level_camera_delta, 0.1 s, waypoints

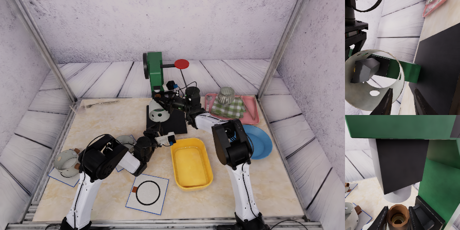R -80 654 675, -91 2 41, 41 0 91, 27. L -81 781 597, 33 3 94, 25 96 -12, 28. Camera 875, -1 76 65, 100 2 0

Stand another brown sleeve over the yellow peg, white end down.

R499506500501500501484 L501499500501500500499
